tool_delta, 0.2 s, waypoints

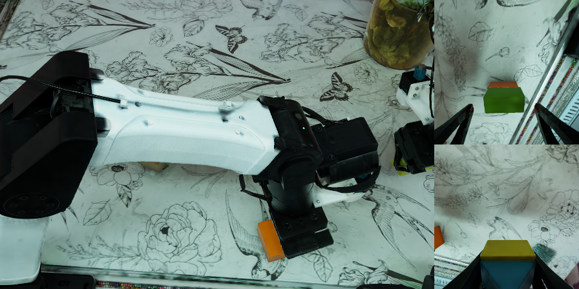R 319 587 360, -4 98 19, 97 0 25, 59. L 123 627 274, 19 98 5, 26 0 -96, 93. Camera 701, 1 83 55, 100 -1 0

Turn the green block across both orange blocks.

R500500500500500500459 L496499515500500500501
